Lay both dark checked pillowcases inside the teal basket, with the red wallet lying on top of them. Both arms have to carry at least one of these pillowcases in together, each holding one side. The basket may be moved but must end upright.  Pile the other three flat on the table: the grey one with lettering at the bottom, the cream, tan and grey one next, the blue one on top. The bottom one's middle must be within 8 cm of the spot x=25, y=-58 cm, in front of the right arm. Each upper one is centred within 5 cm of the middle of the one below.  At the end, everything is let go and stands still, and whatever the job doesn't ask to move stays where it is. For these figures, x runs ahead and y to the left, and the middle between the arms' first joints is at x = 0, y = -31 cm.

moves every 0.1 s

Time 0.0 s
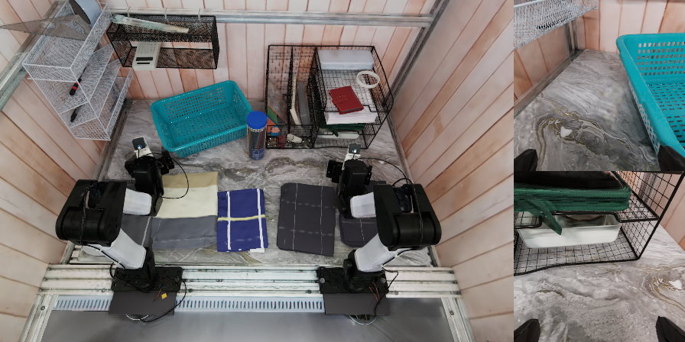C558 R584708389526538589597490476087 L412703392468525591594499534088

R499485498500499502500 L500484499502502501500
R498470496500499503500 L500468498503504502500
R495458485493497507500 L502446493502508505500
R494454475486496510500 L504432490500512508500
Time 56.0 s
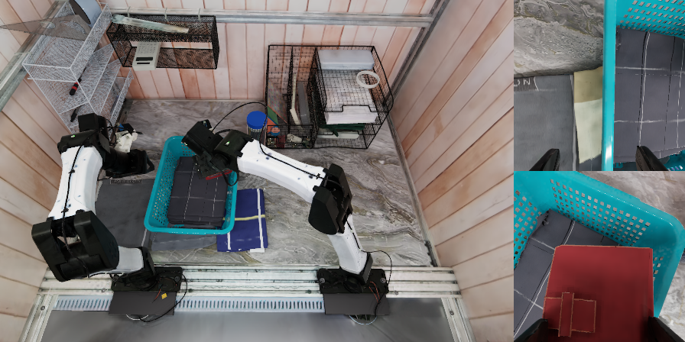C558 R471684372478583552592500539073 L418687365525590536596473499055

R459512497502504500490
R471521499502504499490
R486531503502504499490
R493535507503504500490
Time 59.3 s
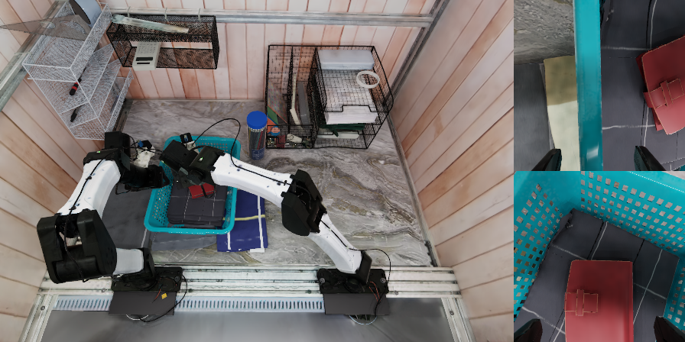C558 R457695370478582554594502535082 L427704362529591531596471496050

R548441473484507521487 L503519510505498502493
R552454472479509528490 L502514509505499502500
R552472473475511531485 L500507508504499502500
R542480474474511535490 L499504507503499501500
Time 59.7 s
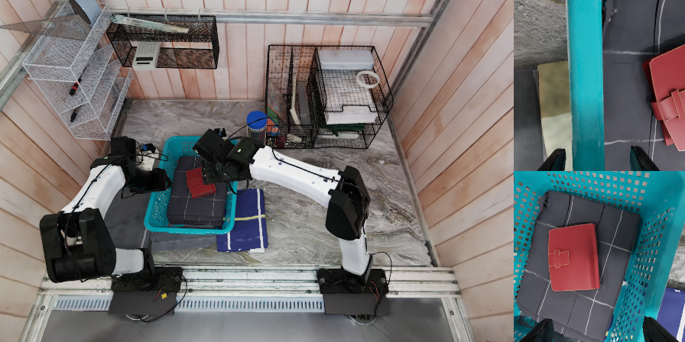C558 R477687363469586541595523522065 L428708363528590534596472496046

R532484473475510535486 L499502505
R526483473476508535491 L499502503
R515481478481506530492 L499502501
R507481482485504526500 L499503501
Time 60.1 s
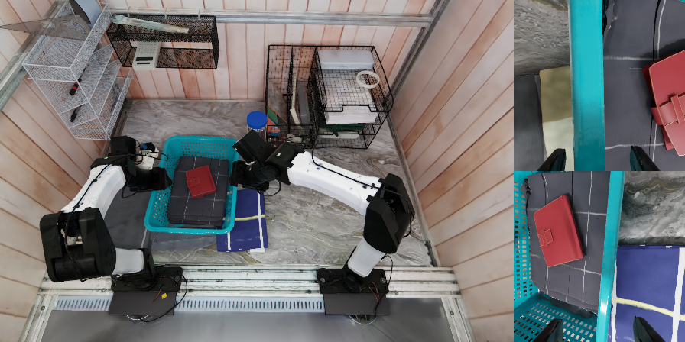C558 R490690357456585528589545504052 L428708364528589536596472496046

R496486487490501518500 L499503500500500501460
R492493490493500512500 L499502500500500501460
R491491493496499509500 L499501500500500501475
R493491494498499507500 L500500500500500500489
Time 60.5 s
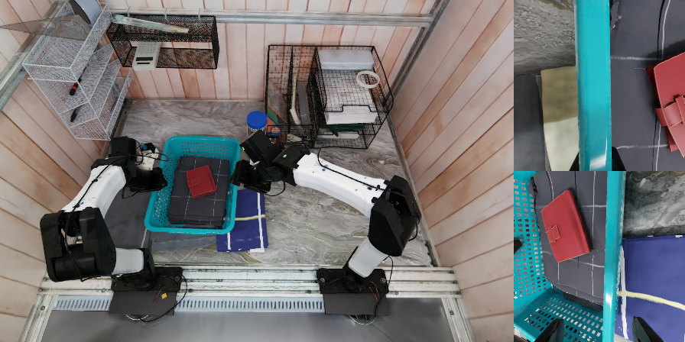C558 R490690356448582523584554498051 L427709364527589536596473496011

R495492494498499506500 L500500500500500500490
R496493494498499505500 L500500500500500500490
R496493494498499505500
R496493494498499505500
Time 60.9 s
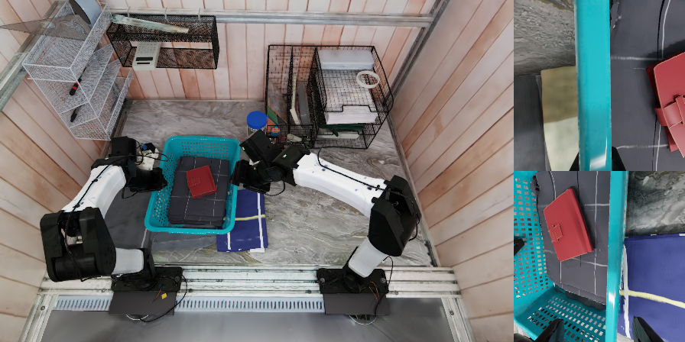C558 R489690355447582522583555497051 L427709364527589536596473496011

R497493495499499504500
R499493496500499503500
R499493498
R500493499
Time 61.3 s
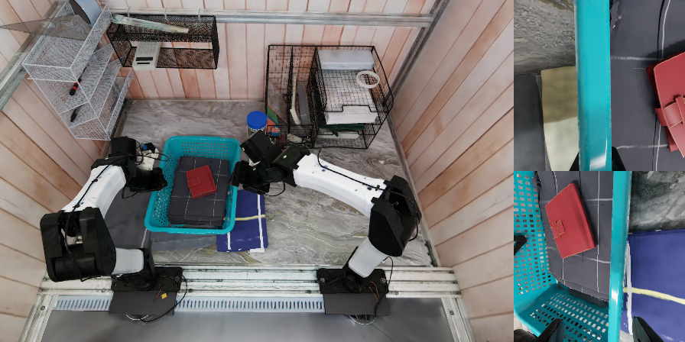C558 R489690355445581521582557497051 L427709364527589536596473496011

R500493500
R501495500
R501498500
hold
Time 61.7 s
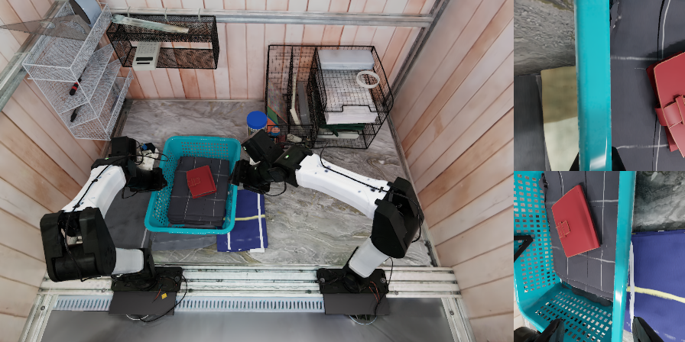C558 R489688355444580522581558497051 L427709364527589536596473496011

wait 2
L500493501
L499486503501500500490
L495479509
L491473515500500500490
L484471532
L480470546503500498490
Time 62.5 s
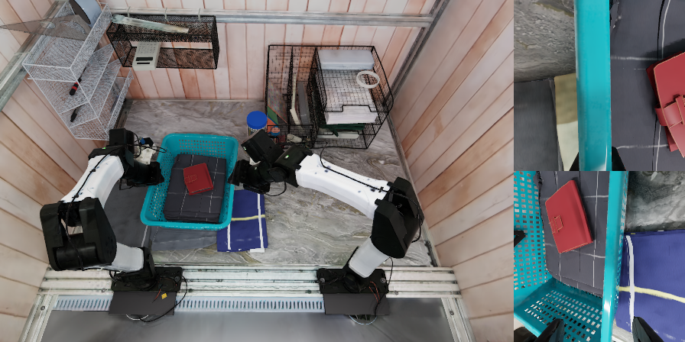C558 R489688355444580522581558497051 L424706369524592531597475498011

L480474558505500497490
L484477563506500497490
L491479566506501496490
L495480567506501496490
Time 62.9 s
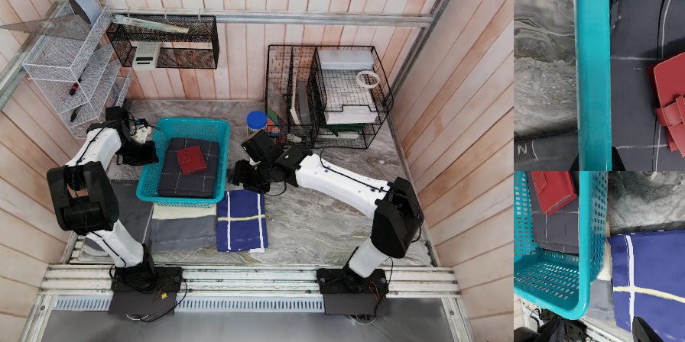C558 R489688354444580521581558497051 L417705388522593531597477500011

L499480568506501495490
L502480567506500495490
L506480567506500495490
L509480566505500494490
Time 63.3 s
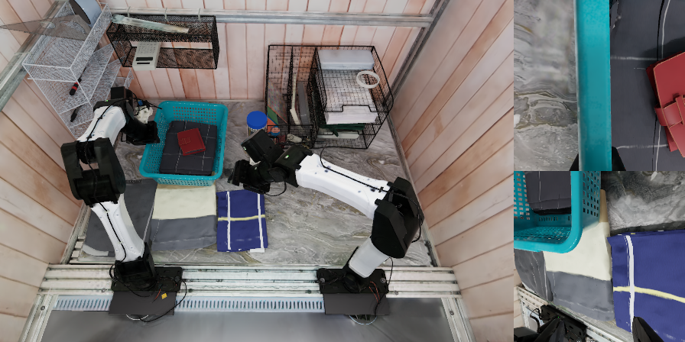C558 R489688354444580521581558497051 L415706409521592532598478499011

L509485562505499494490
L507489557504499494490
L506497545503499494490
L506503536503499494490
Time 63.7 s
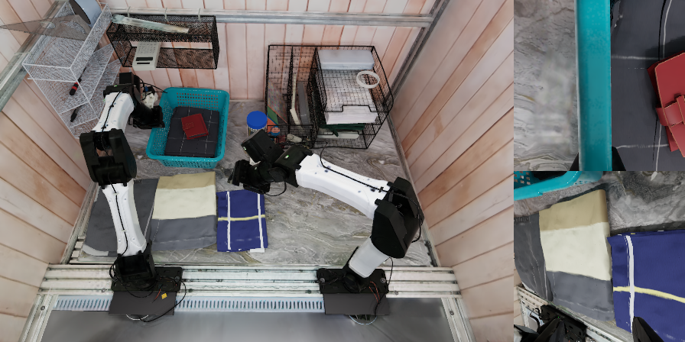C558 R489688354444580521582558498051 L415708428521591535597478499011

L506508522502499494490
L506511512500499495490
L505509506500500496490
L504508504
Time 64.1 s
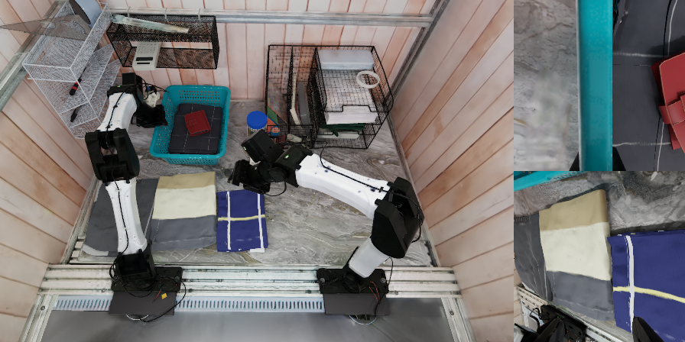C558 R489688354444580521582558498051 L416711431524590536597474499011

L503506502
L502505502
L502505502
L502505502
L502505502
L502505502
L502504501
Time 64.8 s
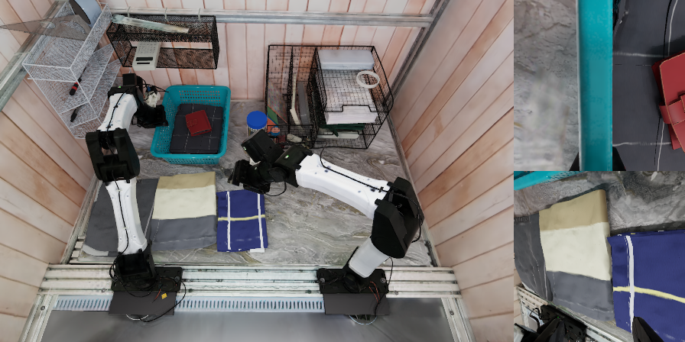C558 R489688354444580521582558498051 L416712432526590536596473499011

L501503501
L501502500
L501502500
L501502500500500500530
L501502500500500500530
L500502500500500500523
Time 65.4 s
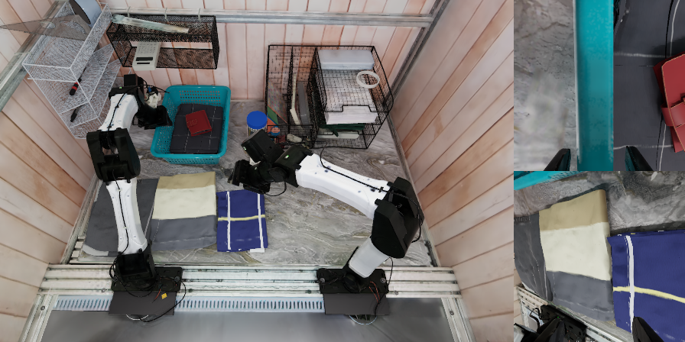C558 R489688354444580521582558498051 L417714432526590536596473499039

hold
L498496499
L498496499
L497483494502499501500
L496470489504499501500
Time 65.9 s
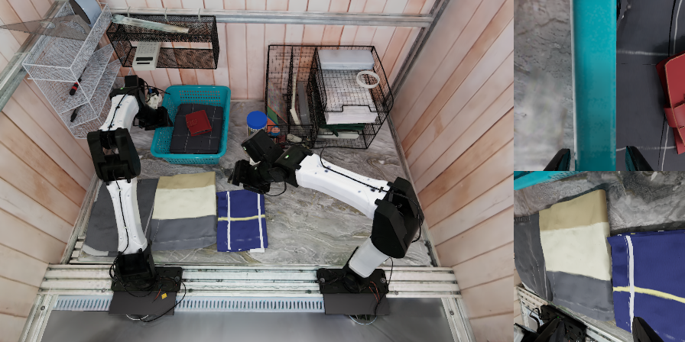C558 R489688354444580521582558498051 L417715432526590535596473499040

L493454475505500501500
L490434467508500502500
R498501499 L487426458508500502500
R496501499 L486430452507500502500
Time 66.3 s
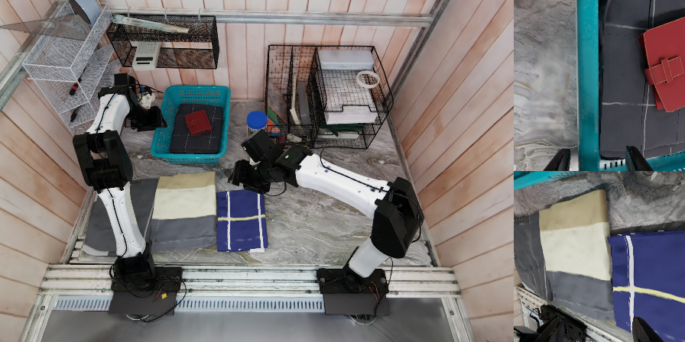C558 R489688354444580521582558498051 L415701421525589538596473500040

R486503497499500501493 L490447443503501502500
R476505494499500502493 L496463436500502502500
R463508492499500504489 L500476431497503503500
R453508494500501505492 L501480429497503504500
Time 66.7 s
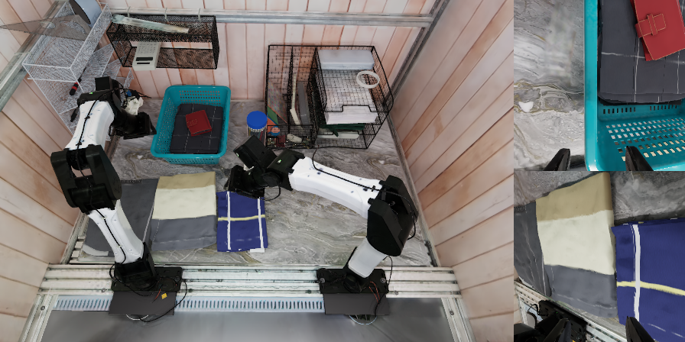C558 R483692350444581517582557499039 L413692401523590537597475500040

R446505498502503507489 L499483429498503505500
R442501500503504508493 L496485429498503506500
R439501501503504508494 L486493433497502507500
R436503501503505507500 L478500437495502507500
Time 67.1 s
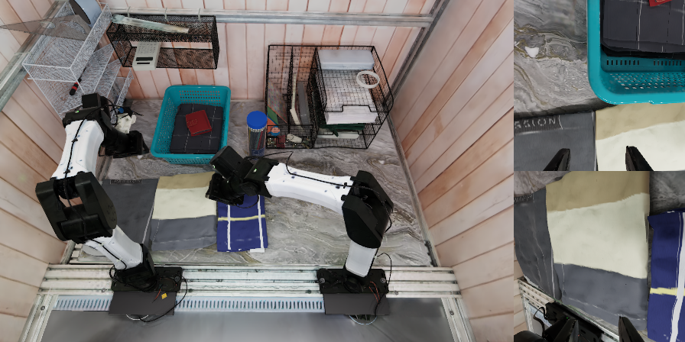C558 R467696347441579517580560500029 L410689380519592534598479500040

R432506501503505506500 L467509441494502508500
R430509500502505505500 L462514443493503509500
R430510499502505504500 L460515443494504509500
R431512499502505504500 L460513443494506509500
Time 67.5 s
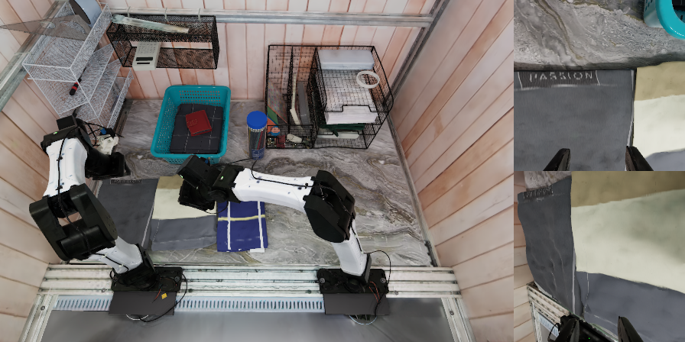C558 R446700346439577518579562500029 L396695363512595528599486504040

R435513498501505503500 L463511446495506509500
R441515496501505501500 L465511449495507509500
R456514497500504499500 L475510460495507506500
R470514498500504498500 L482508470495507504500
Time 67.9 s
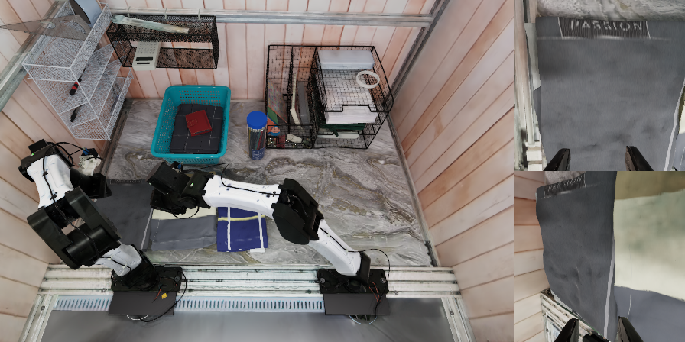C558 R427703344436575519576565501029 L384700349507597522600492505040

R487512500500504497500 L492503483497507503500
R495510503500504498500 L499501490498506501500
R499509502500504498500 L502500493499504500500
R498508502500503499500 L502499494
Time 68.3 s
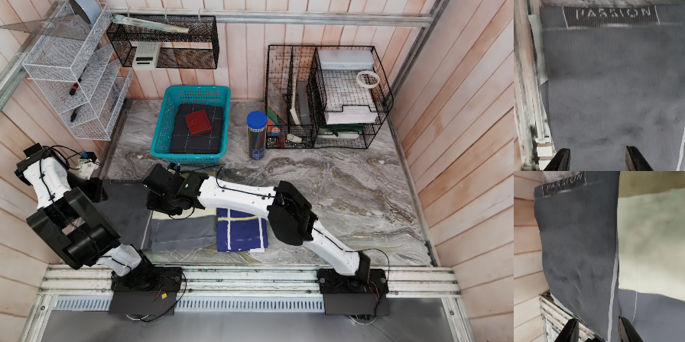C558 R425703344438576520577564500029 L383701347506598521600494500040

R497507502500503499500 L502499495
R497507502 L502499495
R497507501 L503499496
R498505500 L503499496
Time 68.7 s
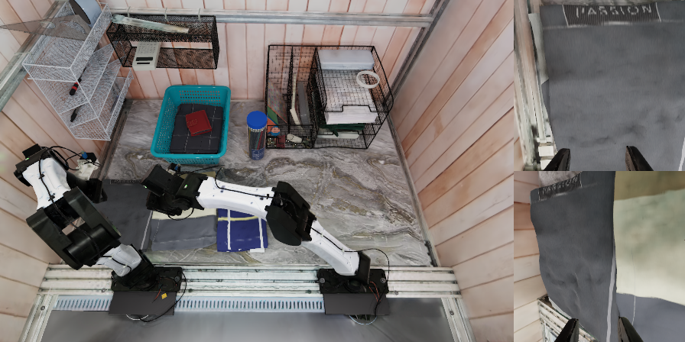C558 R425705345439576521578563498029 L382701347506598521600494499040

R499502499 L502498498
R498499500 L502498498
R499498501 L501498499
R499498501 L501498500
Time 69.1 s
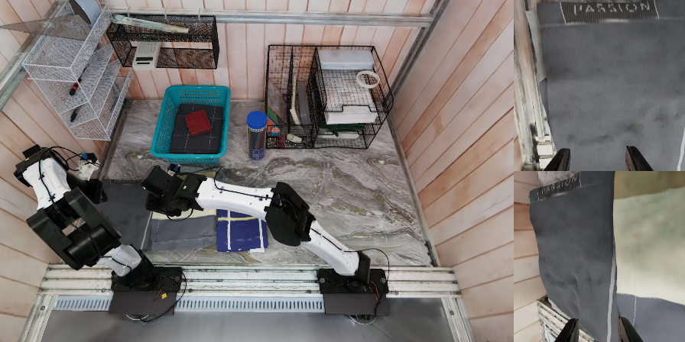C558 R425705345439576521578563498029 L383701346506598521600494499040

hold
hold
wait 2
R497504501 L497506500
R494508501 L493512499
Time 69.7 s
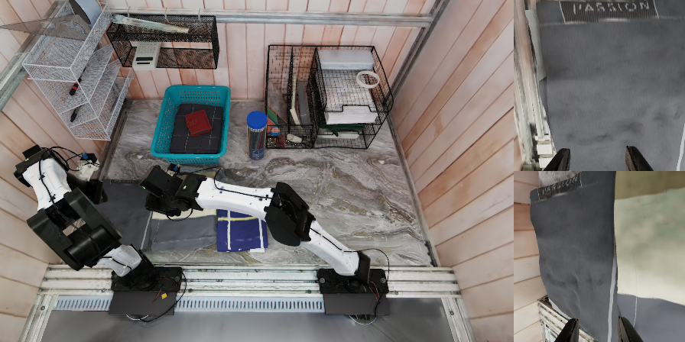C558 R424705345439576522577563498029 L383701346506598520600494499040

R487520503500498501500 L485527498500499501500
R482529504 L477539499
R477534504500497503500 L473549501
R474534505500497504500 L470553503501500502500
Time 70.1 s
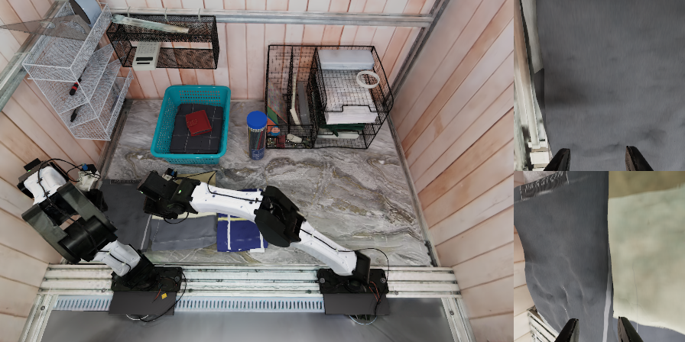C558 R420716346440577521578562498029 L379713342508598518600491502040

R478523503500496505500 L475544506503501504500
R480511503500496505500 L479536508503501505500
R487499501500496505500 L485526509504502505500
R490492501501497505500 L488522508503501503500
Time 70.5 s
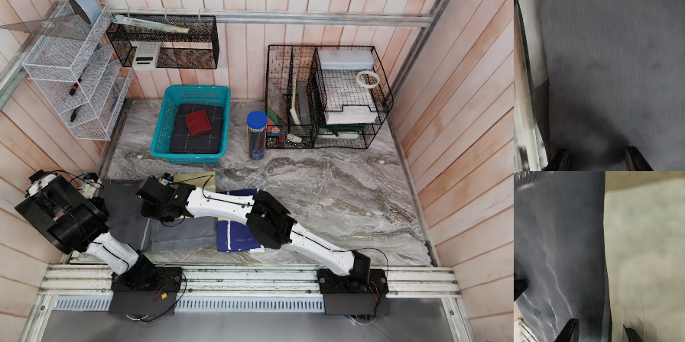C558 R415723347438576520577563498029 L375723343507598519600493502040

R496494500500497503500 L491519506502501502500
R496494501500498503500 L493517505
R496494500500498503500 L495514505
R496494501500498503500 L495513504
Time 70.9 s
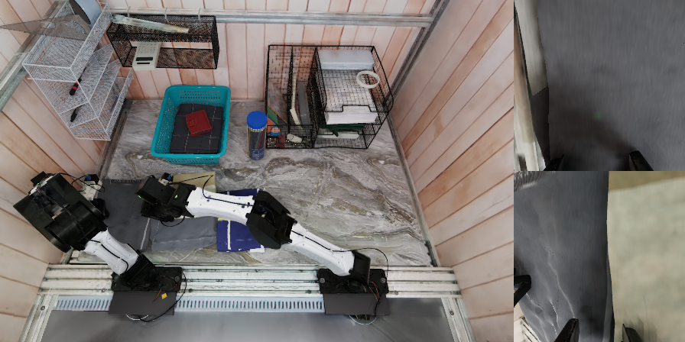C558 R415722347438576520577564498029 L374726343506598519600494501040

R497495501501498503500 L495513504501500501460
R498496501 L495513504501501501460
R499497500 L497513502500501500481
R501498500 L502512499498501498492
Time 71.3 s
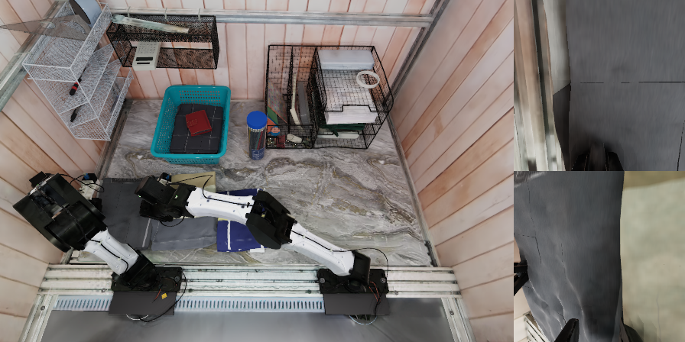C558 R414722347435574519575566501029 L372726345503597522600497502009

R502498500 L503512499498501498492
R502498500 L503511499498501498492
R501502500 L503511498
R499504501 L503511498
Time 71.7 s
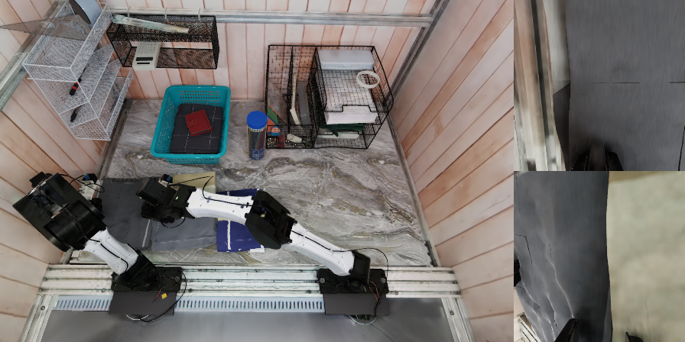C558 R414724347436575519576565500029 L372727345503597522600497502009

R499508501 L503511498
R499512501 L503510498
R499512500 L502510498
R499513500 L502510498
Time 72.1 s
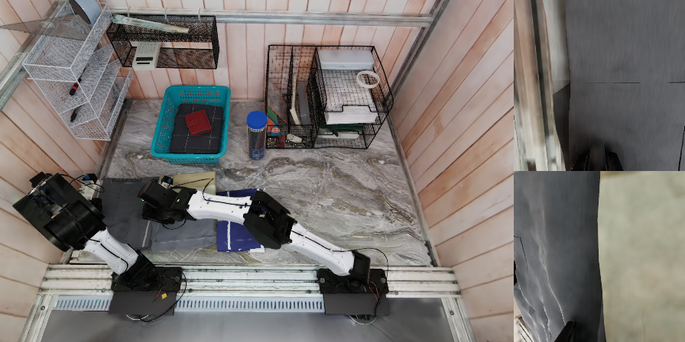C558 R414726347434573520574567501029 L372727345503597522600497502009

R501515500 L503511498
R503518500 L503511498
R504518499499500497471 L503511498
R504518499499500497471 L503510498
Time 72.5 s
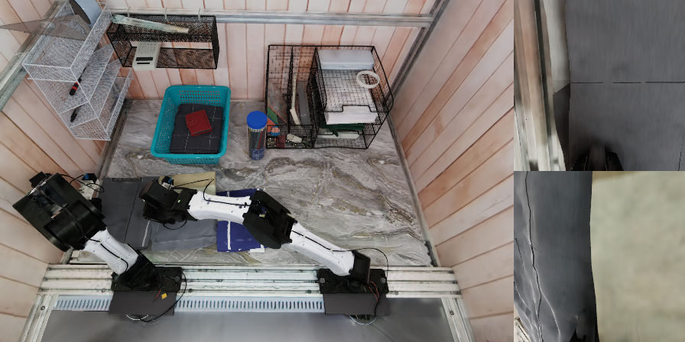C558 R414727347434573520574567501011 L372727345502597523600497502009

R502514499499500498488 L504511497498500497492
R503514499499500497491 L505511496497500497492
R503515499499500497491 L506511496497500497492
R504515499499500497491 L506511496497501496492
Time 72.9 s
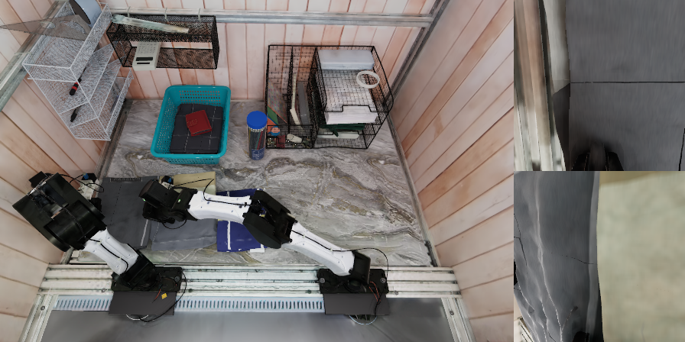C558 R413727348433572520573568501009 L371727345501597523600498502009

R504515499499500496491 L506511496497500496492
R504516499499501496491 L507511496497500496492
R505516499499501496491 L507511496497501496492
R505517499499501496491 L507511496497500496492
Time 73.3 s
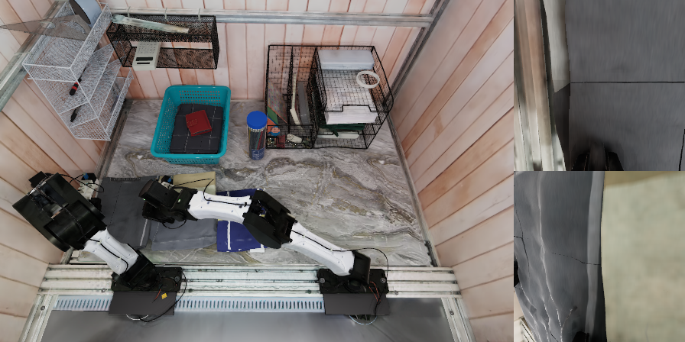C558 R413726348433571520573569502009 L371727345501597523600499502009

R505517498499501496492 L507511496497500496492
R506517498499501495492 L507511496497500496492
R506518498499501495492 L507511495497500496492
R506518498499501495492 L507511495497500496492
R506518498499501495492 L507511495497500496492
R506518498498501495492 L508511496497500496492
R507518498498501495492 L508511496497501496492
R507518498498501495492 L508506495497500496492
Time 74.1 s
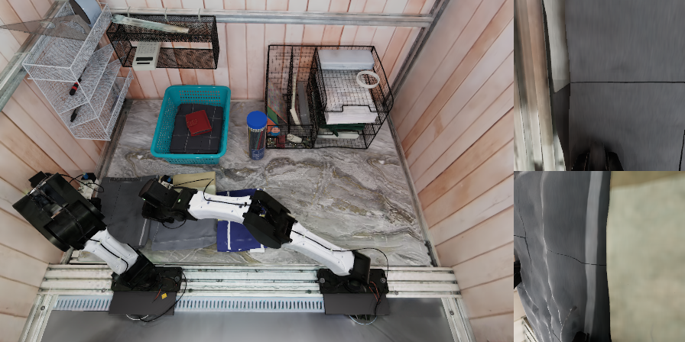C558 R412726348432570520572569502009 L371727345501597523600499502009

R507518498498501494492 L509502495497500497492
R507516498499501495492 L507484499499500501492
R507514498499501495492 L506466502501500505492
R505505499499501496492 L510456502501500505492
R504495499499501497492 L514452502
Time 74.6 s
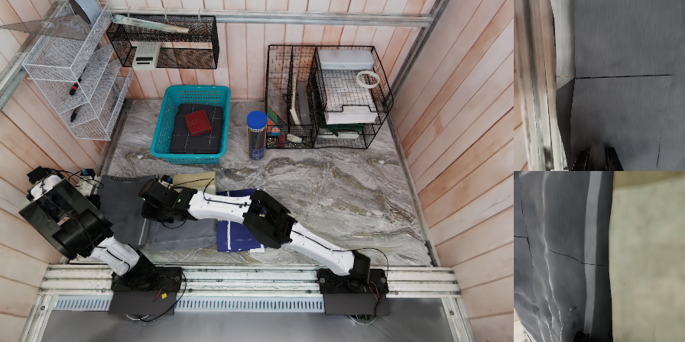C558 R412726348432570520572569502009 L372719345496597524600504501009

R502477499499501500492 L516459501499500497492
R499460499499501503492 L516467499498499493492
R496443499499501507492 L515473497498498489492
R491425500500501512492 L516477497498499486492
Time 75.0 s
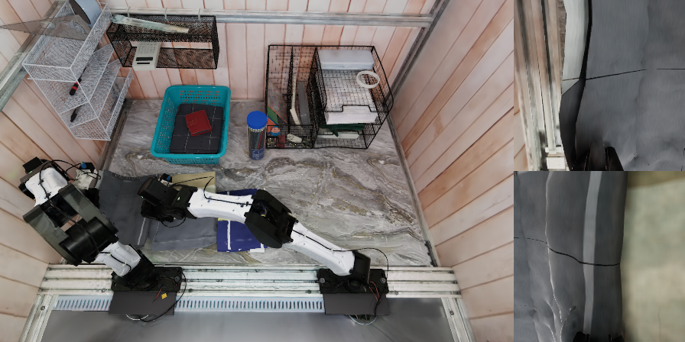C558 R413723347432571519573569502009 L376711345501598522600499500009

R490415501500502515492 L516474499499499485492
R490412501500502516492 L517472501500499485492
R505420501500502510492 L523462503502499487492
R519430501499502503492 L530452505504499489492
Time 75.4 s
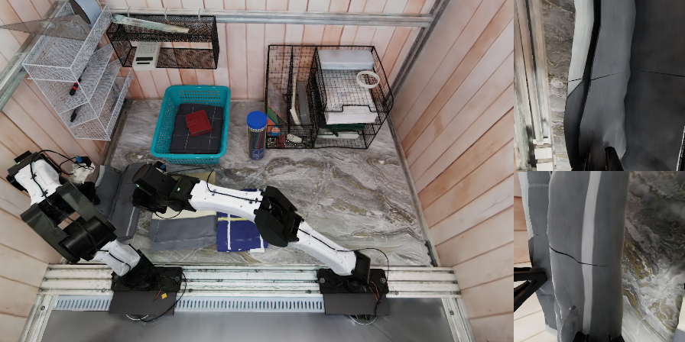C558 R410704347425563520564577502009 L380703345512597521599488501009

R538441502499502495492 L546454504503499490492
R551452502499502489492 L560458503503499490492
R563471503500501484492 L569469504503499491492
R568486503501501481492 L570478503503497492492
